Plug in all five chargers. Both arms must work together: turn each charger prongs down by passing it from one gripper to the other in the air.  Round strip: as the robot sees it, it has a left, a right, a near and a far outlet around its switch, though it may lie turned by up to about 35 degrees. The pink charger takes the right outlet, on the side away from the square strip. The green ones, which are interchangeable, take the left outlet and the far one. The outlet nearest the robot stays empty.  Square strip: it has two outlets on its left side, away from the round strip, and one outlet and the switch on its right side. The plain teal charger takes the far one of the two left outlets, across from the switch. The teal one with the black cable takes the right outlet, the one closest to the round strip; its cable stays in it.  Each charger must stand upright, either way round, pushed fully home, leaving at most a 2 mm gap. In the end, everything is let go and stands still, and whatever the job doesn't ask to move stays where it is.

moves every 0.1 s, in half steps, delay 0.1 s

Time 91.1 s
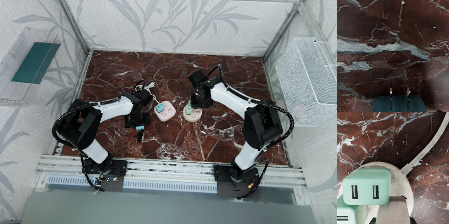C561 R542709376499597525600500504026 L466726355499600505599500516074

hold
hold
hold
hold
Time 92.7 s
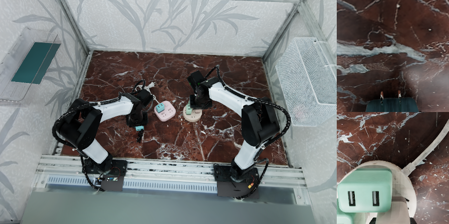C561 R542712376500598522600499504026 L466726356499600506599500515040

R506510500499500496490
R504514499
R506520496498500495490
R506524494496500494490
R509522493496500494490
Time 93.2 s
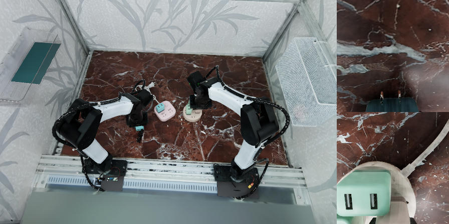C561 R542713376501598521600498504026 L466726356499600506599500515040

R510524491496500494490
R511524487496500494490
R512530483494500494490
R515534482494500494490
R516540478492500493490
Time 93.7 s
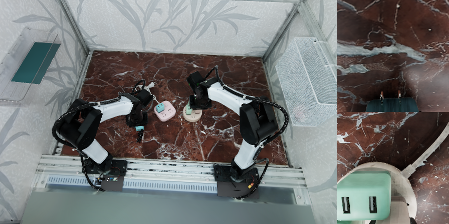C561 R542713376501598521600498504026 L466726356499600506599500515040

R517542476492500493490
R518546472490500492490
R519550469488500492490
R522550467488500492490
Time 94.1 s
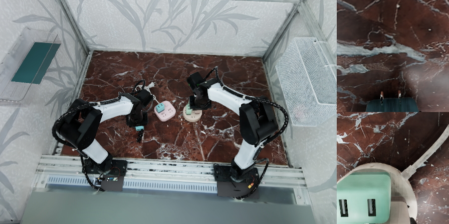C561 R542715376501598521600498504026 L466726356499600506599500515040

R523550466488500492490
R524556462486500491490
R525558460484500490490
R526562456483500488490
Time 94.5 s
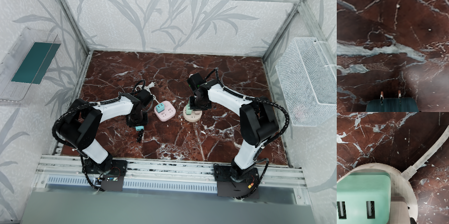C561 R542715376500597522600499504026 L466726356499600506599500515040

R529566453479500486490
R500500500500500500490
hold
hold
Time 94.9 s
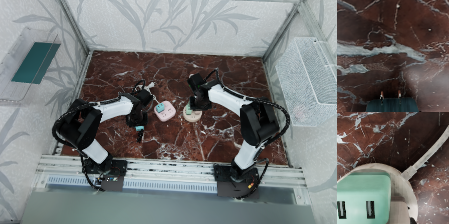C561 R542715376500597523600499504026 L466726356499600506599500515040

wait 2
R502502494498500499514 L490488486494500504490
R505500491496500499510 L480478472487500508490
R509498486493500495509 L494446468481494500490
R511496481491500495500 L514416471477490488490
R512480479491500495500 L549396488471478467490
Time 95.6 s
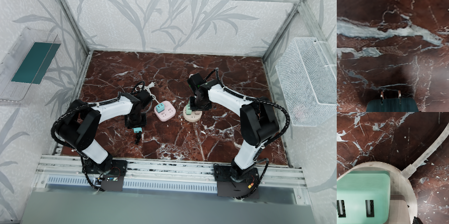C561 R542715375500598522600499504036 L465724352497600500599503516040

R514468477489500494500 L569396497466466452490
R510442482496492494500 L581400499453454441490
R505422487500484494500 L591404496441450433490
R492422493509464493531 L601404508439450426490
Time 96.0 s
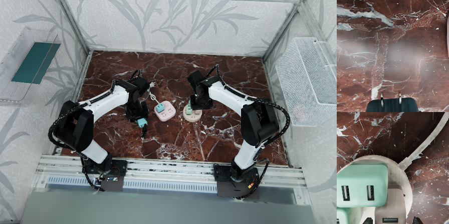C561 R543710375502598518600497505036 L473709355520597489593484533040

R480424497519448494531 L606402518441450422490
R467434491526426488517 L597406519447456426490
R460438486529412483500 L586410520450462431490
R458440481531404479500 L564428516461472448490
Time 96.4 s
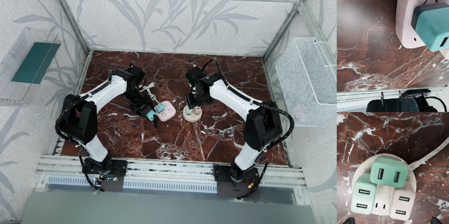C561 R537700374498596526593492536067 L486698358557578475571468562040

R459444477533400478500 L551440518472480458490
R462446474535400474500 L533456514484488473490
R463450472535402472500 L521468512493494483490
R461452472536402470500 L515474512496498486490
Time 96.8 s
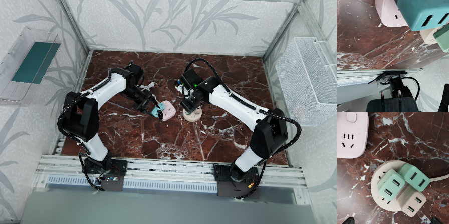C561 R529692369490593537563477574067 L490695358567569472563468571040

R461452473537402468500 L515474512498498487490
R461452473539404467500 L515474512498498487490
R461450473541406468500 L515476512498498487490
R459448473545406469500 L515474512498498487490
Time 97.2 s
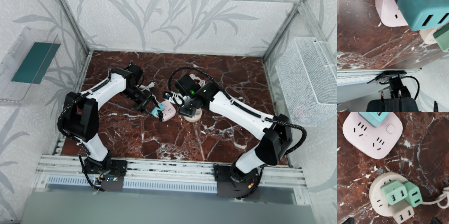C561 R521686364484589543522461589067 L490695358567569472563468571040

R459446473547406468500 L515474512498498487490
R456446474550408467500 L513478511500500489490
R456446474550410467500 L509486505498500493490
R454446473551414469500 L504494501
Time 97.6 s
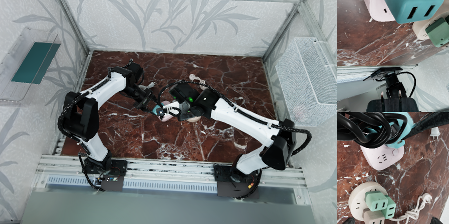C561 R513679358474583549473445579067 L491692360570566473561465571040

R454442473552416472500
R454442480550430479500
R457446485545442486500
R456466499535462497500
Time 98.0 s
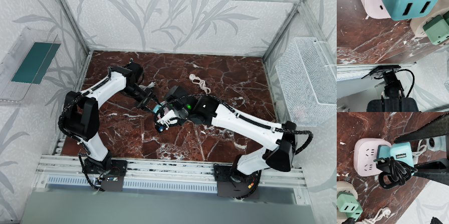C561 R505674353465578552437439548067 L492691360571565472560465571040

R454484509526478505500
R457510519517490506500
R459536520509496503500
R476548513504500495500
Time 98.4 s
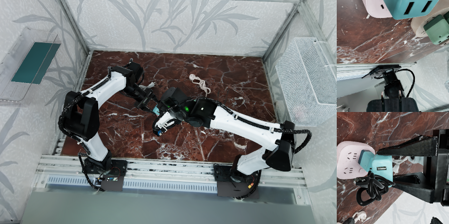C561 R498674353458573554431436533067 L492691360571565472560465572040

R494542506503500492500
R501520503
R503508503
R501502503
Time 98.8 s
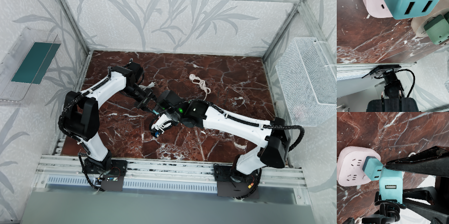C561 R497679354461575553428439534067 L492691360571565472560465572040

hold
R501502503
hold
R501496503
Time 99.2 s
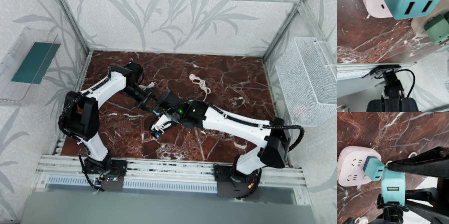C561 R497680354461575554428439533067 L492691360571565472560465572040

R499492502
R500492500
R503494499
R503494499
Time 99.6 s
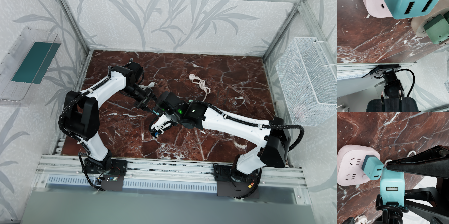C561 R497680354461574555428438533067 L492691360571565472560465572040

R503494499
R501496498
hold
hold
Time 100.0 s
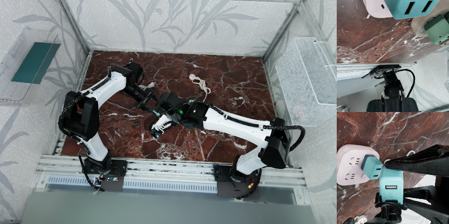C561 R497679354461574555429438533067 L492691360571565472560465572040

hold
R489502494492490504500
R481506487487482508500
R477512488476472513500
R474518489469464517500
R478524496466466518500
R478530496465466515500
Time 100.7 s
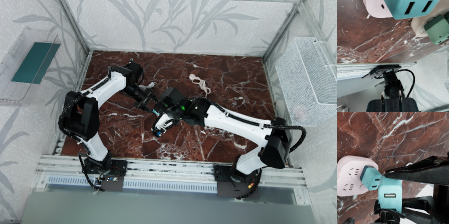C561 R496680354452576544429437531067 L492691360571565472560465572040

R475532504473476512500
R476534515482486509500
R467534516489490507500
R461532516494494506500
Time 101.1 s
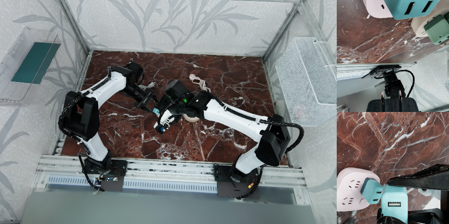C561 R495684356445578531429437532067 L492691360571565472561465572040

R470536508491494501476
R480536502490496499476
R485522499492496499488
R488512498493496502500
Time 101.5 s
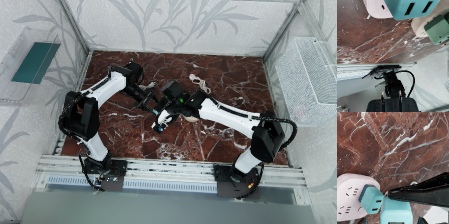C561 R493688357446579529428438532044 L492691360570565472561465572040

R487512500493496502500
R487512500493496502500
R487512500493496502500
R489512500493496502500
R489508500
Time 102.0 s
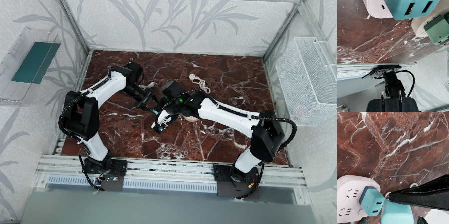C561 R492689357445579528428439533044 L491692360570566472561465572040

R493502502 L503496499
R496500501 L505496498
L506494496
L505494498
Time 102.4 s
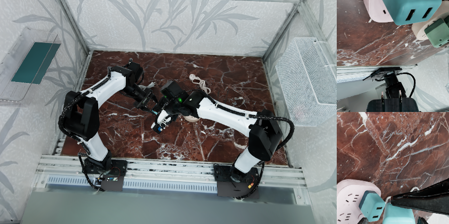C561 R491690357445579526428439533044 L491692360570566473561466571040

L505494498
R497498501500502500460 L505496498
R497498501500502500460 L505496498
R506506500499504496474 L503496499
